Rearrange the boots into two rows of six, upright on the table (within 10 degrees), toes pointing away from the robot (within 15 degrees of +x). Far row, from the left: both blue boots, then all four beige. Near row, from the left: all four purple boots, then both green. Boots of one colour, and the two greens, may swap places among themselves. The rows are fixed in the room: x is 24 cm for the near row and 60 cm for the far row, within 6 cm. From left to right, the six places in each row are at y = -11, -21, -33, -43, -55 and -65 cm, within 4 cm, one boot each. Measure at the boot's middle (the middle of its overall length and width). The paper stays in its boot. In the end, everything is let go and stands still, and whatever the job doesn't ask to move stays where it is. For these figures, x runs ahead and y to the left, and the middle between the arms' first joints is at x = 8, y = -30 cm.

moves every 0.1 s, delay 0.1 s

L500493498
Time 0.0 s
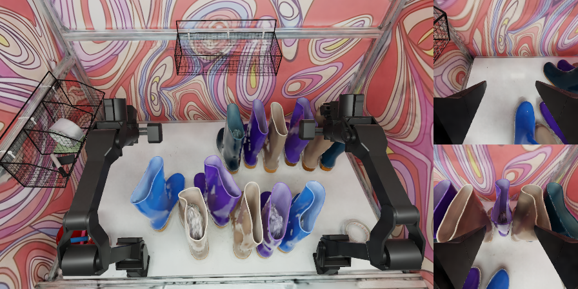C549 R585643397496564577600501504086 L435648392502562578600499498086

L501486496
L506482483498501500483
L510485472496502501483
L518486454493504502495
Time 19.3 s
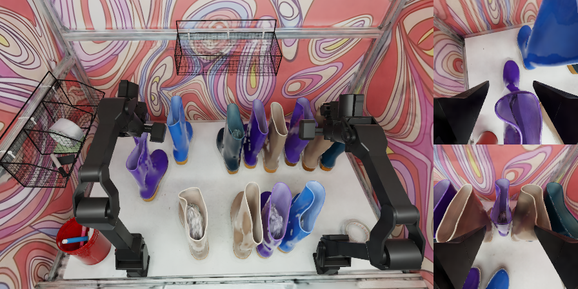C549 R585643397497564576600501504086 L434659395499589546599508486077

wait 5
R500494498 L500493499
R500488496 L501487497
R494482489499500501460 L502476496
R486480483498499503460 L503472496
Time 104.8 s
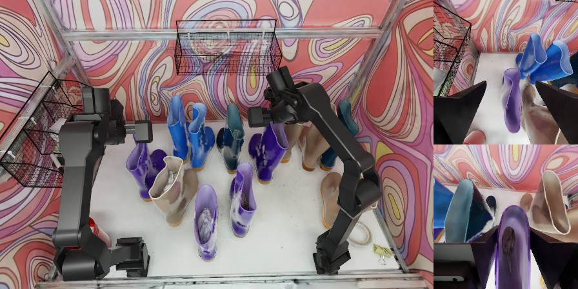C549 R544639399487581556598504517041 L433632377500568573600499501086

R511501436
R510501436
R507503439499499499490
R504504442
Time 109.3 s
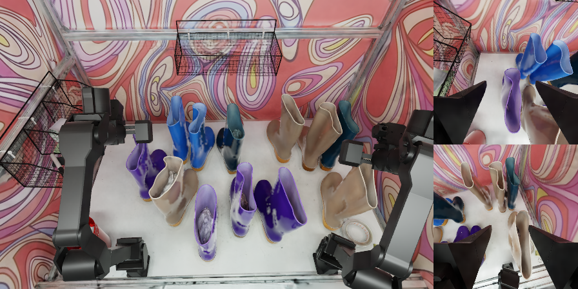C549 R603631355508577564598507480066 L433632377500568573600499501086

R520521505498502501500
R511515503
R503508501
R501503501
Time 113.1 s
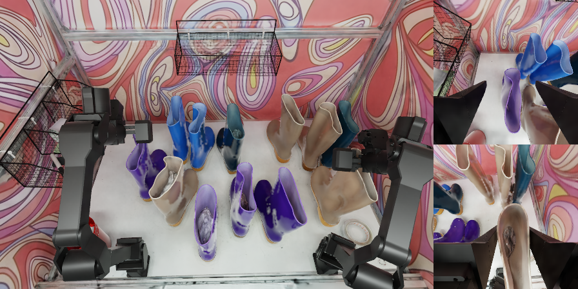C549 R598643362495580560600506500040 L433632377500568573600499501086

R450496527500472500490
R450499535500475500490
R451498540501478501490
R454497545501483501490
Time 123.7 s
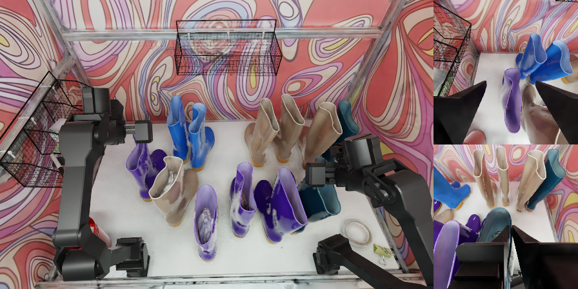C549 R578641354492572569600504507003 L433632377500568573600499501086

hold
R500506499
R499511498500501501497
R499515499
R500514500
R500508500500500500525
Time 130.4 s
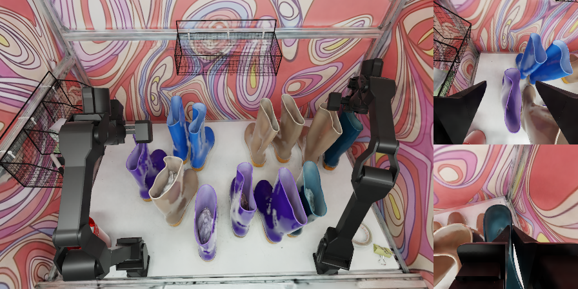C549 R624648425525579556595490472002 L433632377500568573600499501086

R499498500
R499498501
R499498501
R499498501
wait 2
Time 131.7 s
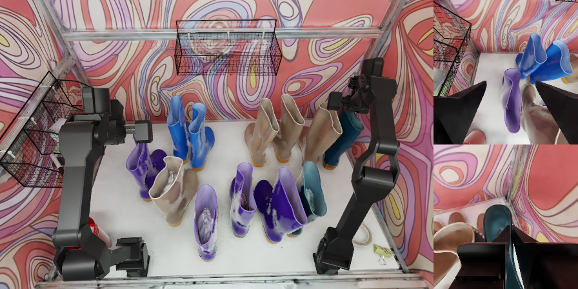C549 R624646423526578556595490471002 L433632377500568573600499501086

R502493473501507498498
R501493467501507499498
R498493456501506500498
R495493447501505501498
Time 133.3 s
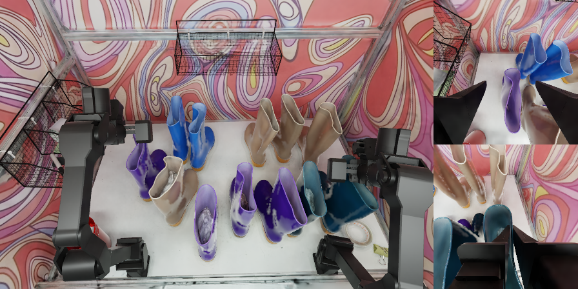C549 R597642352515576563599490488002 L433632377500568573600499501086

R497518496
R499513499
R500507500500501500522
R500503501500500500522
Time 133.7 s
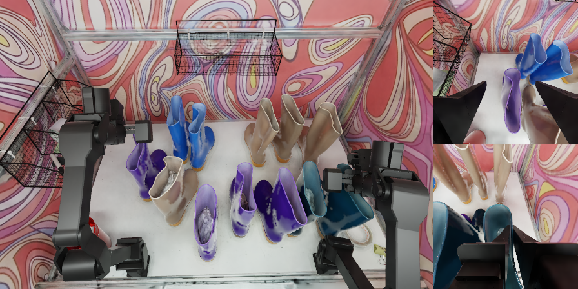C549 R596648350514576564599490490004 L433632377500568573600499501086

R500500501500500500517
R501502500
R500502500
R500502500
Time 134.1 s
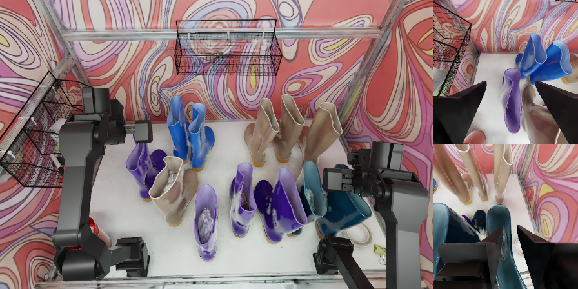C549 R596647350514575565599490490024 L433632377500568573600499501086

R500502499
hold
hold
hold
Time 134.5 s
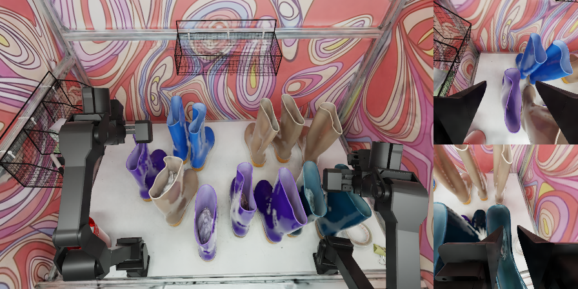C549 R596648350514575564599490489024 L433632377500568573600499501086

hold
R499494499 L506500496500502501500
R498487497 L510501492499503501500
R497478497500500500540 L521503484499507501500
R497473500500500500540 L528504477500510501500
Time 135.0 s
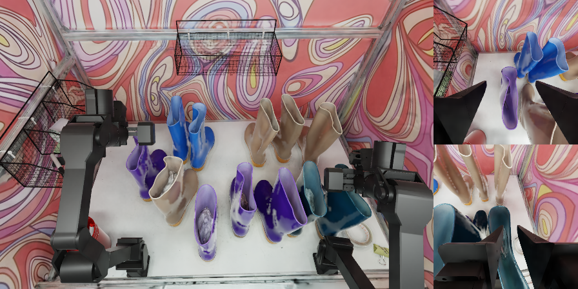C549 R595644349514574565599490490031 L436633374502568573600500497086

R497473516501499502540 L539506469500514501500
R498475530503499503526 L545507464500518501500
R498478547504499504513 L546511465501519501500
R498479558506498505500 L544514469501519501500
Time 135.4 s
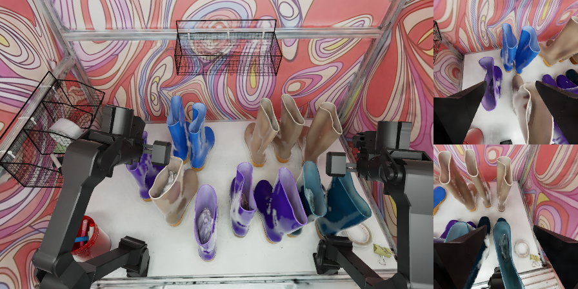C549 R594633357512573567599493490084 L452635362516568571597502476086

R499484554505498505500 L535517477501515500500
R499487546505498504500 L528519483502512499500
R499491530504499502500 L517517491501508499500
R500494520 L510513496501505500500
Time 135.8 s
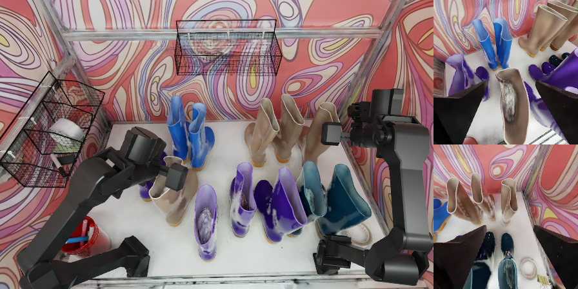C549 R594628377506571571600499492085 L464642353530567568590503457086

R500497509 L504507500
R499498503 L502503500
hold
hold
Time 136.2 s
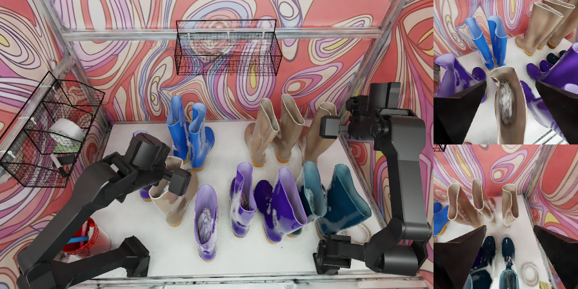C549 R594627381505570571600500493085 L466645353532566567589503455086

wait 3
L500505502499499500500
L500509503
L500516504
L502520505
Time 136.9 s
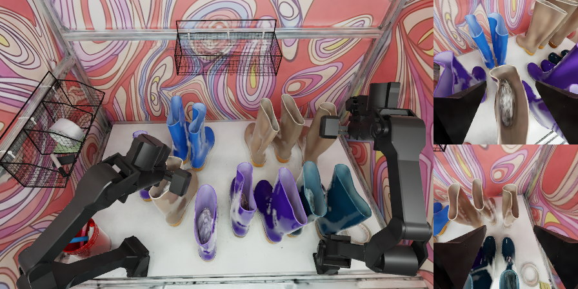C549 R594627381505570571600500493085 L466647354531567567590503456086

L502517504
L502514503
L501507501500500500460
L501502501500500500460
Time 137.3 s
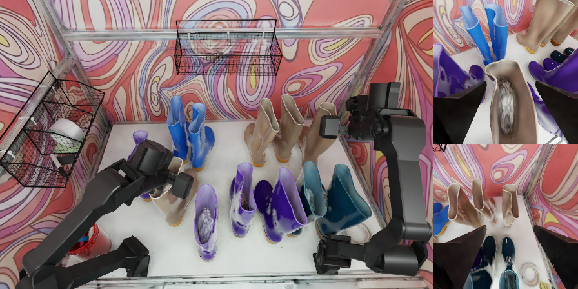C549 R594627381506570571600500493085 L467654355531567567589503455078

L500499500500500499460
L500499500500500500460
L501500500500500500460
L501499500500500499460
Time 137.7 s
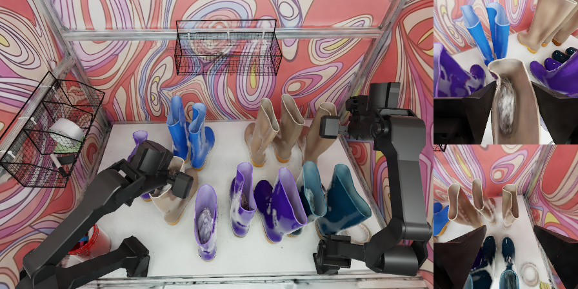C549 R594627381506570571600500493085 L466654355531567568590504456051

L500500499500500499460
L500495500
L501492500
L500488500
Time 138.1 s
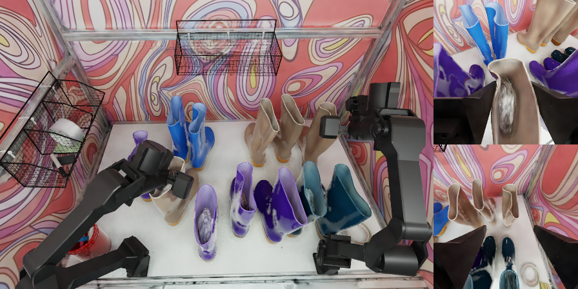C549 R594627381506570571600500492085 L467653355531567567589503455051

L499487501
L499491501
L499496501
L499498501
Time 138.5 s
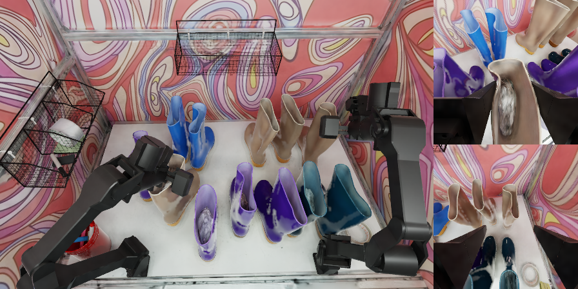C549 R594627381506570571600500492085 L467650355532567567589502455051

L499498501
L499498501
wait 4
L500495501500504501490
L501491502500507502490
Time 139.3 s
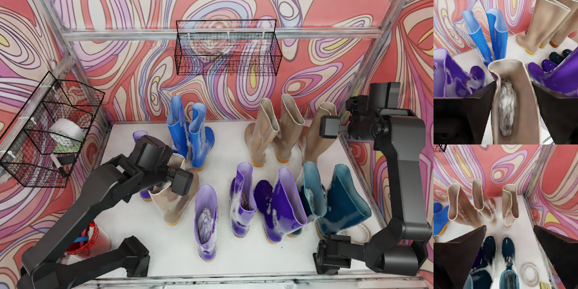C549 R594627381506570571600500492085 L467649355532567567589502455051

L504481505500513502490
L506476507500517502490
L512476512500518499490
L517481516499517497490
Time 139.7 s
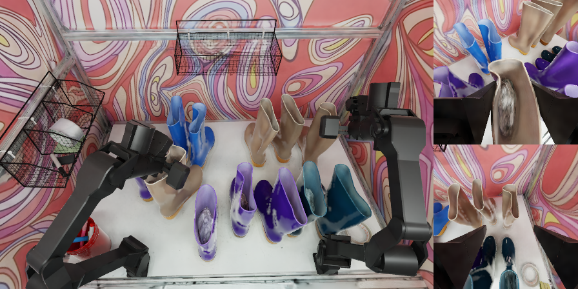C549 R594627381506570571600500492085 L467643357540568561582503443051

L526487525499513496490
L533490531499510497490
L539497539500504499490
L542499543501499500490
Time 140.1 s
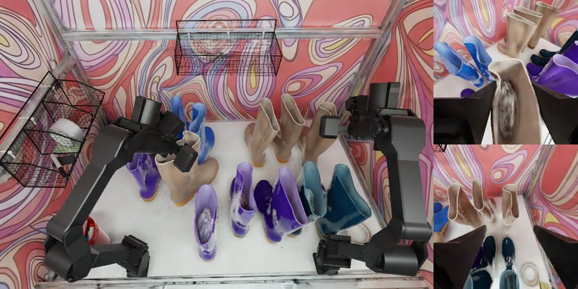C549 R594627381506570571600500492085 L479638369554567551569499428051

L543504546500492499490
L540506548501486499490
L539509549501481499490
L538508550501479499490
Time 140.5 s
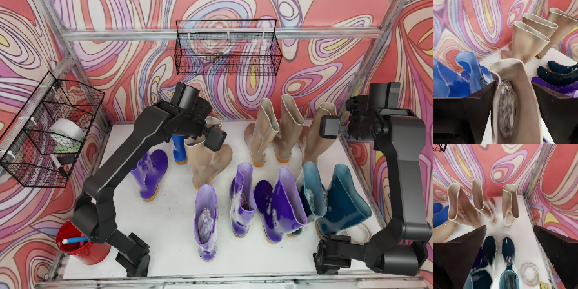C549 R594627381506570571600500492085 L496641387546567558578500437051

L536509550502477499490
L533507550503475499490
L528510543503478499490
L522512537502482499490
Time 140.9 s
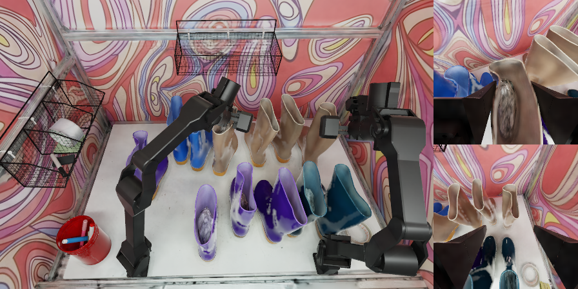C549 R594627381506570571600500492085 L511645407525565572594502465051

L515517526501489499490
L508519519499492500490
L503516511498496500490
L501511506
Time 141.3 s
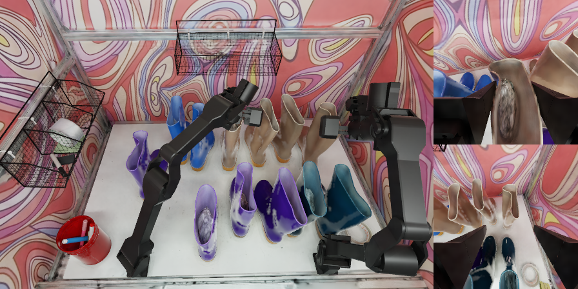C549 R594627381506570571600500492085 L517653417514564575598503479051

L500507503498500500536
L501505500499501501536
L499505501499500501533
L499505500499500501512
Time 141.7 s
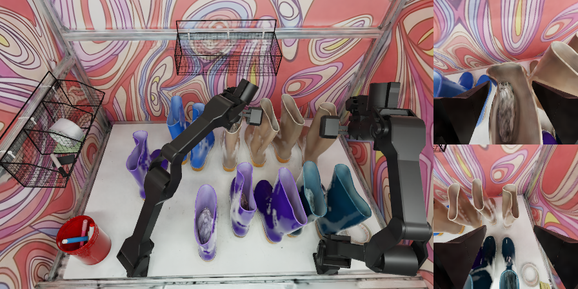C549 R594627381506570571600500492085 L518654418514564575598502480081

L499503500
L500503499
hold
hold
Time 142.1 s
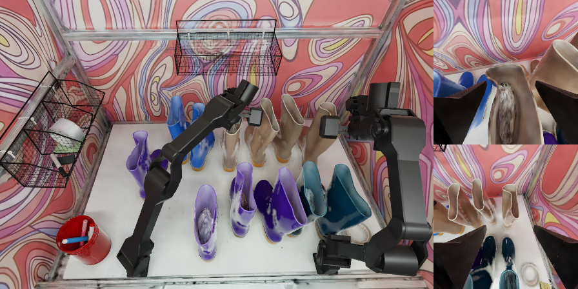C549 R594627381506570571600500492085 L517654418514565575598502480086

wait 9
L500492498501500499500
L499485497502500499500
L499476494504501498491
L498469491506502498491
L486464486504503498500
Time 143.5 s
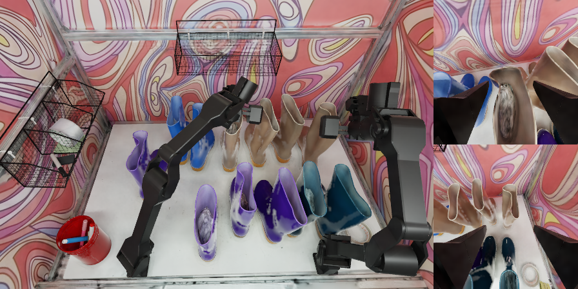C549 R594627381506570571600500492085 L517648416516562577598501479077

L473463483502504499500
L453467479497504501500
L442472476494503504500
L433479476492501505500
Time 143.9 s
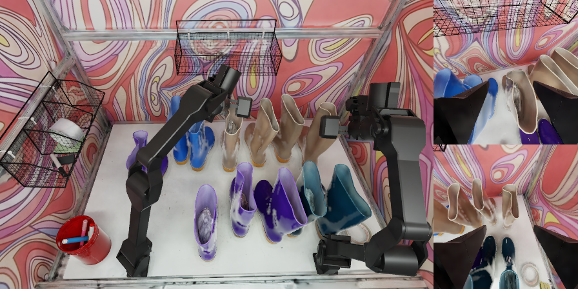C549 R594627381506570571600500492085 L507635411520560577597500475078

L431485477491500505500
L429491478491499504500
L428495479490498504500
L427502480490496504500
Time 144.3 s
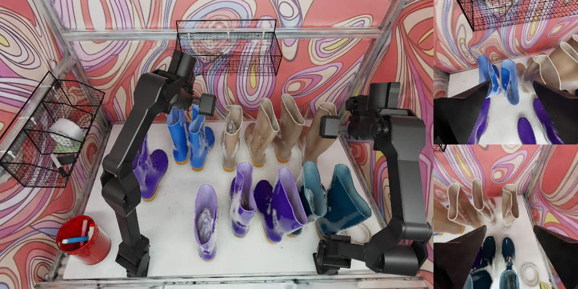C549 R594627381506570571600500492085 L475627400516572568597503475078

L428508480489495503500
L433518483488494502500
L439524486488494502500
L456531492491496501500
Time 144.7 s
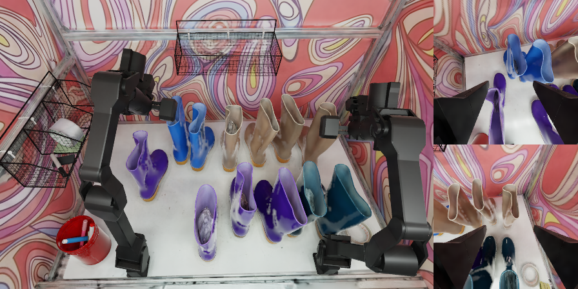C549 R594627381506570571600500492085 L447631393508582557598503482078

L469534497493497501500
L484527500496499500500
L492519501
L498508500
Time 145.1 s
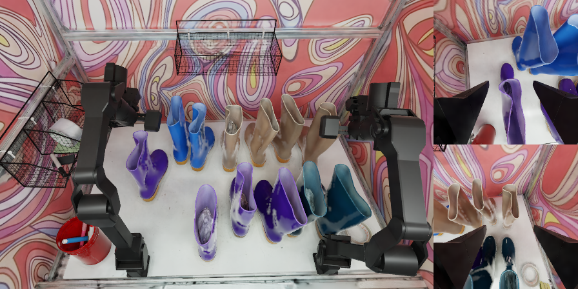C549 R594627381506570571600500492085 L436642391506587550599502485078

L499503500
hold
hold
hold
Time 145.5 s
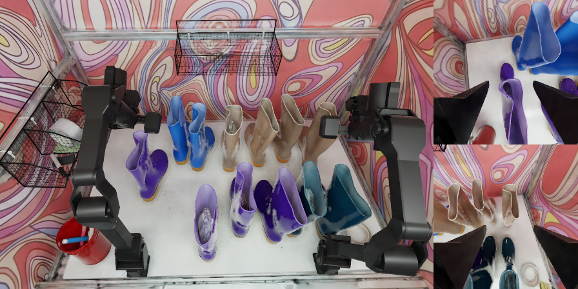C549 R594627381506570571600500492085 L436644391506586550599502485078

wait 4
L500504499
L501508498499500500500
L500514499
L500517501
L500519503
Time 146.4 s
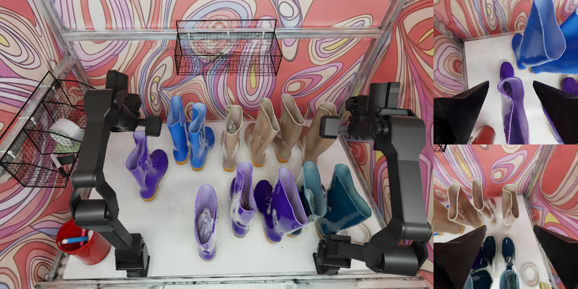C549 R594627381506570571600500492085 L436648391506587549599501485078

L500519503
L499518503
L499518503
L500514503
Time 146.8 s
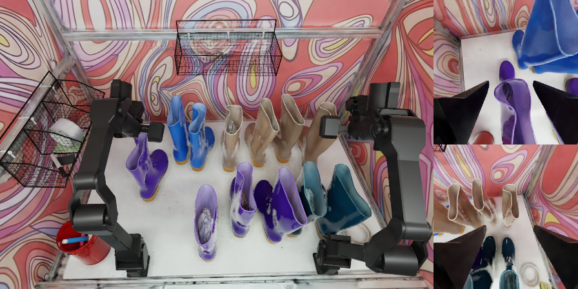C549 R594627381506570571600500492085 L436654392506587549599501485078

L500510502
L499505501500500501460
L500502500500500501460
L500500500500500500460
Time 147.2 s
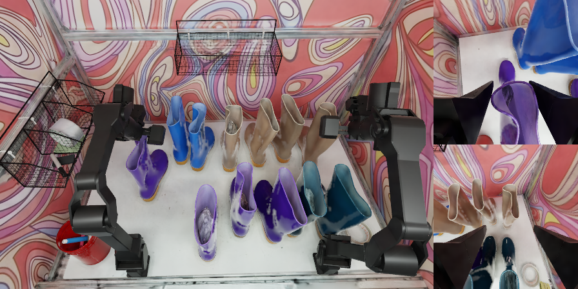C549 R594627381506570571600500492085 L436659393506587549599502485052

L500500500500500500460
L500499500500500500461
L500499500500500500461
L500500500500500500461
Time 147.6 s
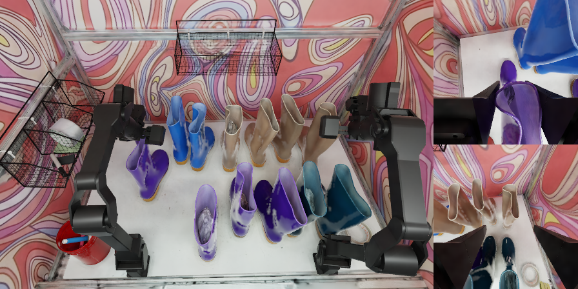C549 R594627381506570571600500492085 L435659393505587549599503485040

L500495500
L501491500
L500488500
L499487500
